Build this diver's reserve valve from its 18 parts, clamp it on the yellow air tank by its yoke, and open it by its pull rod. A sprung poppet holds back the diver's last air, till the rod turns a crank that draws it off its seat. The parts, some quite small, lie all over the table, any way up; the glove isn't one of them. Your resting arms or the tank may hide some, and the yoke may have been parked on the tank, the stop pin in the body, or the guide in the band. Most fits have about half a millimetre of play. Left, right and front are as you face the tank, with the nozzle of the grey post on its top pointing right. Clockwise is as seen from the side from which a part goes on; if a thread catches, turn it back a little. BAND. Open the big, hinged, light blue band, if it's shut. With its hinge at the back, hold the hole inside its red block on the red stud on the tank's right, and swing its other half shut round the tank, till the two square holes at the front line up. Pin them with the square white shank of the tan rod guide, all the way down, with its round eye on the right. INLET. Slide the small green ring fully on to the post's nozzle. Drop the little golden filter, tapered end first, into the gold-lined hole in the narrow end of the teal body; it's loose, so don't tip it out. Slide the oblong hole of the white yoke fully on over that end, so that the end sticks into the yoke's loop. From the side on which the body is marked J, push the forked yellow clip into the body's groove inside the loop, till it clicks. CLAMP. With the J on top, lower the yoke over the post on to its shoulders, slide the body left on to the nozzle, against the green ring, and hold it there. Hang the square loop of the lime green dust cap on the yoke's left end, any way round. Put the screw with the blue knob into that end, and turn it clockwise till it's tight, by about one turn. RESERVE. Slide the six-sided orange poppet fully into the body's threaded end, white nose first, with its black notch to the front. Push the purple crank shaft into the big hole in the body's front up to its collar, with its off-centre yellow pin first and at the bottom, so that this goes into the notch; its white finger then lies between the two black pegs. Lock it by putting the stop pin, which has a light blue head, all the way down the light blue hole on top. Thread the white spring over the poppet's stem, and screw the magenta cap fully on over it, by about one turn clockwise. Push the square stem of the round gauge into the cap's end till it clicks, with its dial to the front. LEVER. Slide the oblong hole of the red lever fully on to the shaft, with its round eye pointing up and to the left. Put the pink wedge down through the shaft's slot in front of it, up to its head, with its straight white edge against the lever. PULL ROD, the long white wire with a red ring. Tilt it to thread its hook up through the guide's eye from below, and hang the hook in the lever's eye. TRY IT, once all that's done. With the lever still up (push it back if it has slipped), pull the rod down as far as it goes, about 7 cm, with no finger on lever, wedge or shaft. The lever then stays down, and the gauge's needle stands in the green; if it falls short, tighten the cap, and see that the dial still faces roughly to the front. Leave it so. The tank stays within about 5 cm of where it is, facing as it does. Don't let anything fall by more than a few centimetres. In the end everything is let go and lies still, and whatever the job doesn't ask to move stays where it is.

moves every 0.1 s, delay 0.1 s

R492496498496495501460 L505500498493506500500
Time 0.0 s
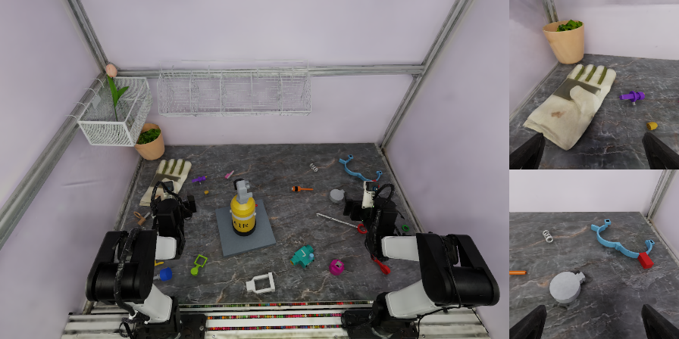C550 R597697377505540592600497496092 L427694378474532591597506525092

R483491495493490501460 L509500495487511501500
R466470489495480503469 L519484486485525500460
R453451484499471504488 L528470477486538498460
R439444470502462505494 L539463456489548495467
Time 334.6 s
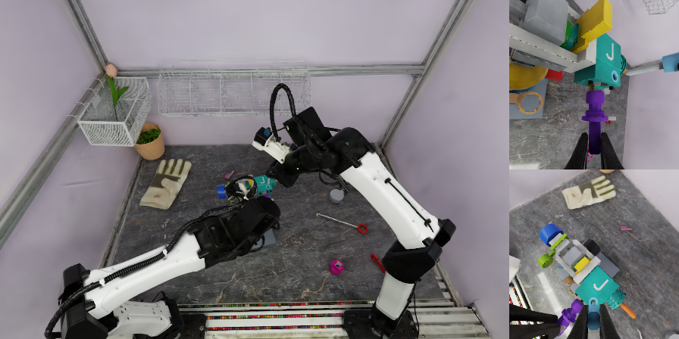C550 R510636358445577532552501585013 L511655341536557573568430521010

L502499496499503499491
L502499497499503498491
L502499497
L501499498
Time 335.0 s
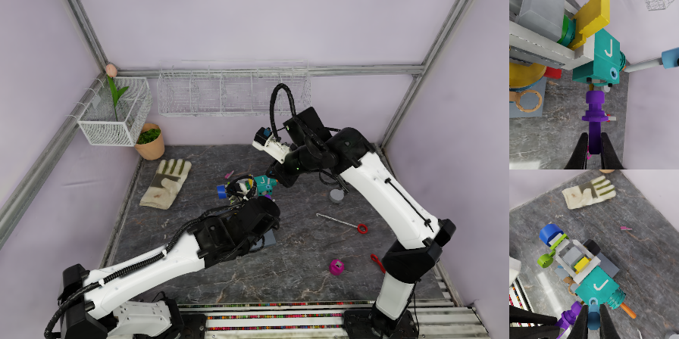C550 R510636358445577532552501585013 L511655340538558572568429520010

hold
L500502500
L500503500
L499503500
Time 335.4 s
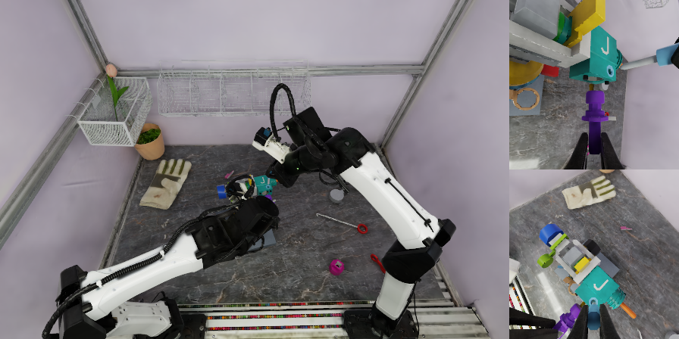C550 R510636358445577532552501585013 L512654340540557572567429520010

L499503500
L499503500
L499503500
hold
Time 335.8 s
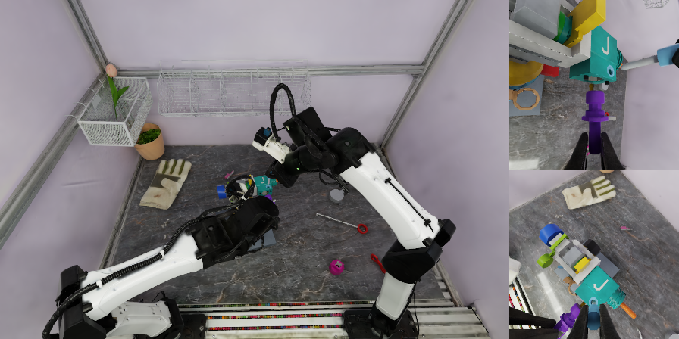C550 R510636358445577532552501585013 L512654340540557572567429520010

hold
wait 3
L499499502
L498498504501499499491
L498498505
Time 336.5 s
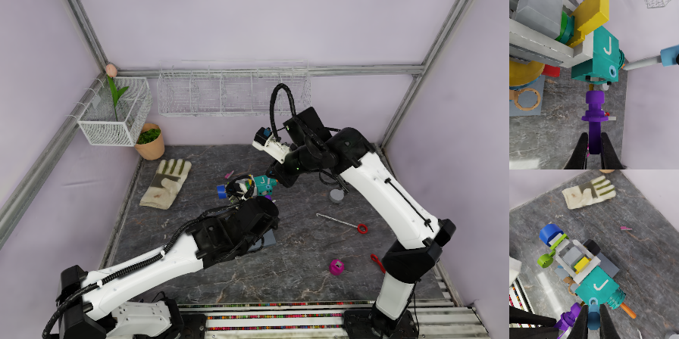C550 R510636358445577532552501585013 L511655340539557572567429520010

L498497505
L499498503
L501498501
L502499499
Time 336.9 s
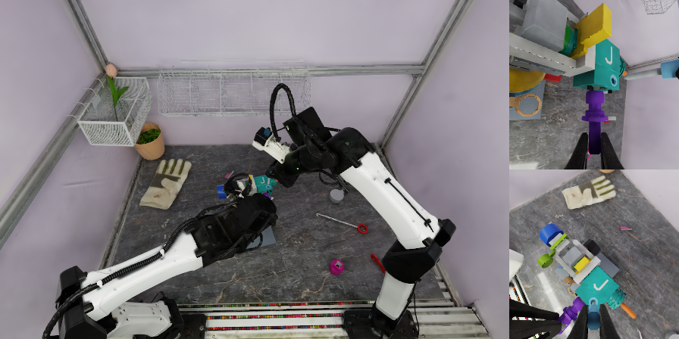C550 R510636358445577532552501585013 L510654342539557573567428520010

L502499499
L502499499
L502499499
L501499499
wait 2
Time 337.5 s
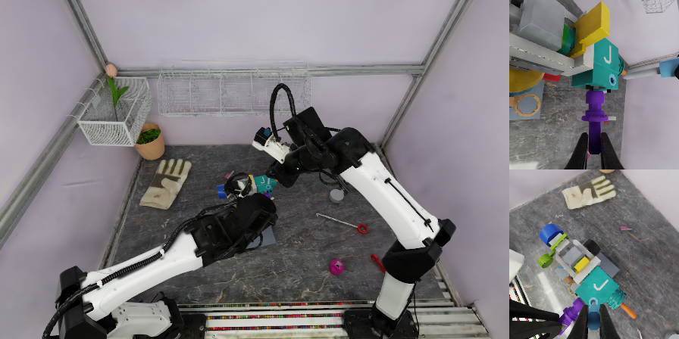C550 R510636358445577532552501585013 L510654342539557572567428520010

hold
L500500502
L499500505
L499500506
L497501508
L497501508
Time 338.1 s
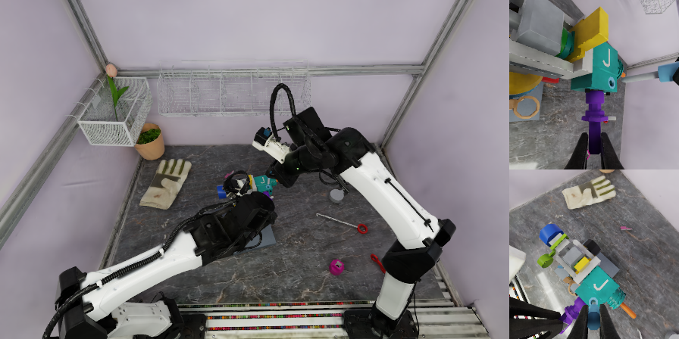C550 R510636358445577532552501585013 L510654343540556572566428520010

L498501507
L497501509
L497501511
L497500511
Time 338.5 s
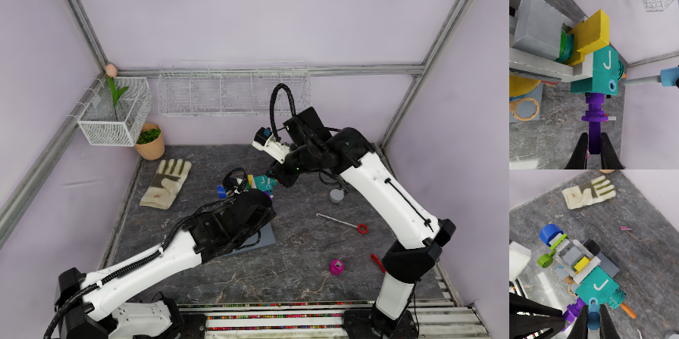C550 R510636358445577532552501585013 L510654344541557571567428519010

L497500513502498501491
L497500515502497501491
L497500514502497501491
L497500515502497501491
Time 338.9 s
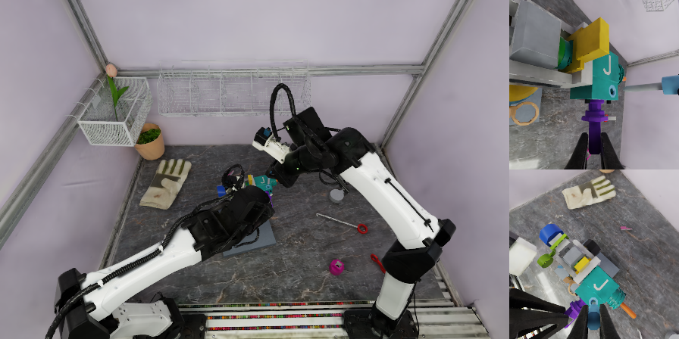C550 R510636358445577532552501585013 L509654346542557570567428519010

L497500515502497501491
L497500513502497501491
L498500511501497501491
L499500508
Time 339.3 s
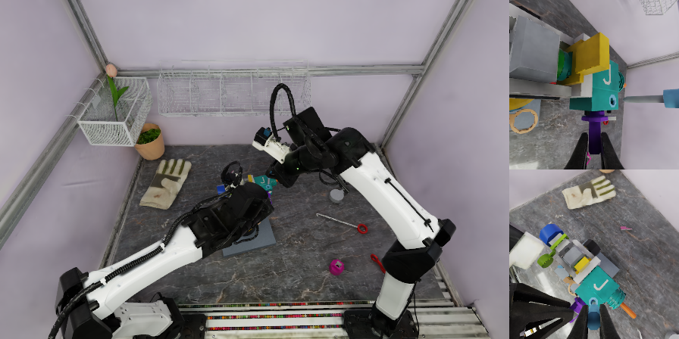C550 R510636358445577532552501585013 L509655348542557571567428518011

L499500508501497501491
L499500507
L499500507
L499500506
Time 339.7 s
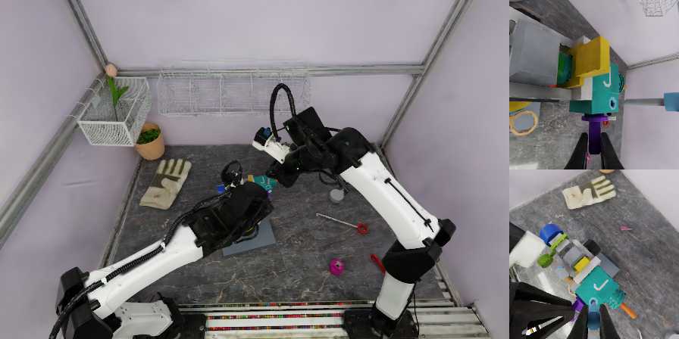C550 R510636358445577532552501585013 L509655348541556571567428518011

L499500505
L499500505
L499500505
L499500505
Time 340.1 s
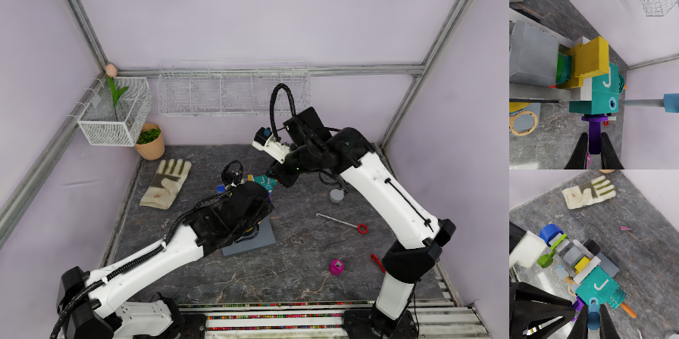C550 R510636358445577532552501585013 L509655348541557571567428519011

L500500502
L501500499
L502500497501498499491
L502499496
L501501497
L500502498501498499491
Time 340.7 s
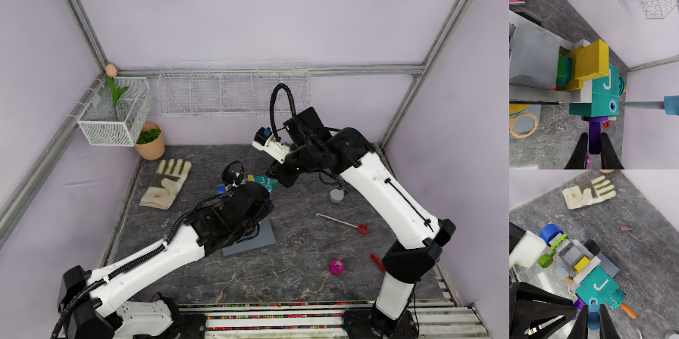C550 R510636358445577532552501585013 L509655349540556572567428519011

L498501498
L496500498
L497499499
L498497498
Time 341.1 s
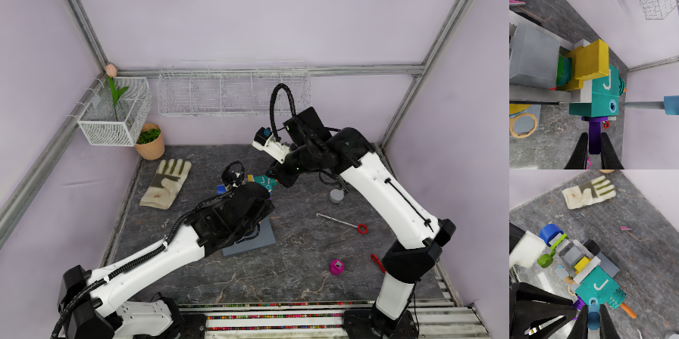C550 R510636358445577532552501585013 L509655349539556573567428519011

L501497498
L504497498
L503499499
L501501501
L499501501
L499501500
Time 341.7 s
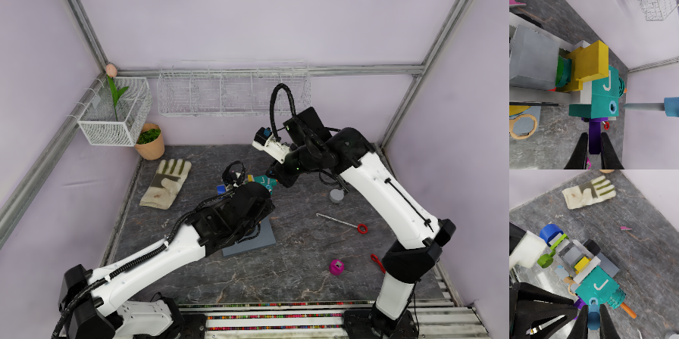C550 R510636358445577532552501585013 L509655349539556573567429519011

L499500501
L499499503
L499499502
L499499502
L499499502
L499499502
L499499502
L499499502
L499499502
L499499502
R501502501500500500490 L499499502
R501505503499501501490 L499499502
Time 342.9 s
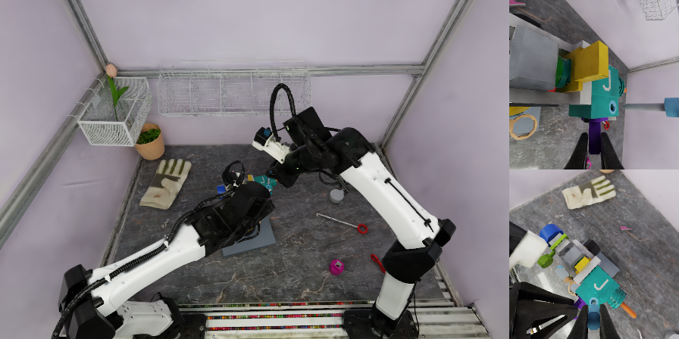C550 R510636358445577532552501585013 L509655349539556573567429519011

R501505503 L499499502
R501500502 L499499502
R500494501 L499499502
R501493500 L499499502
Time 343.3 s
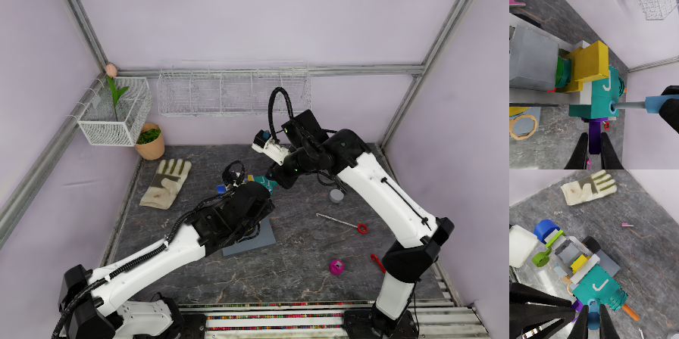C550 R510639358446578531552503585012 L509655349539556573567429519010

R501493500 L499499502
R501493500 L499499502
R502493500 L499499502
R502494500 L499499502
R502494499 L499499502
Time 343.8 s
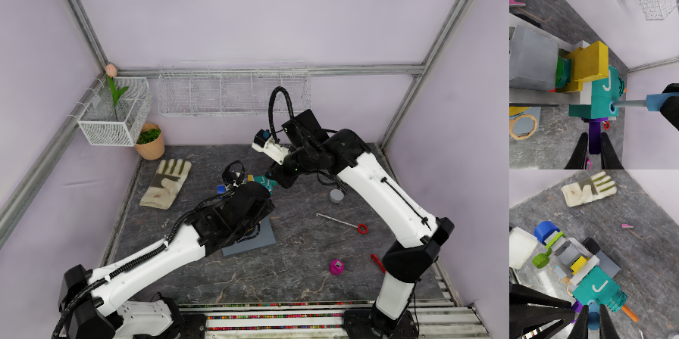C550 R509639359445578531552503585012 L509655349539556573567429519010

R501495498 L499499502
R500496498 L499499502
R500498499 L499499502
L499499502
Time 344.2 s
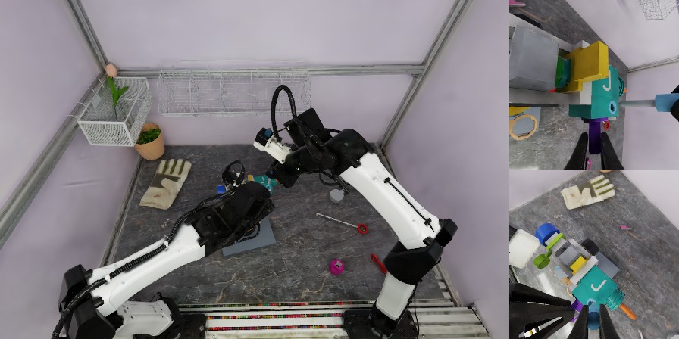C550 R510638358445577532553502585012 L509655349539556573567429519010

L499499502
R497501497499499500490 L499499502
R495501495498499500490 L499499502
R496501495 L499499502
R497501496 L499499502
R497501497 L499499502
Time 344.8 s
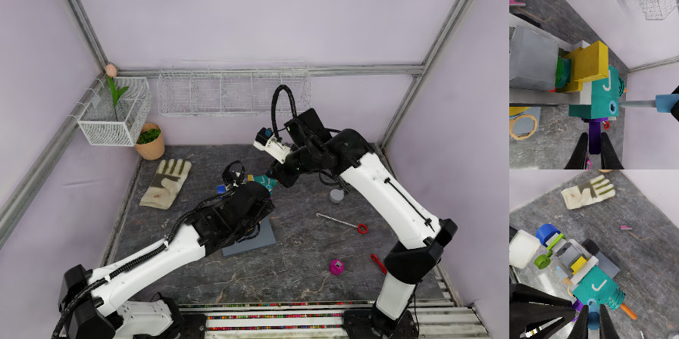C550 R510638358444577532553503585012 L509655349539556573567429519010

R497501497 L499499502
R497501497 L499499502
R498502497 L499499502
R498504498 L499499502
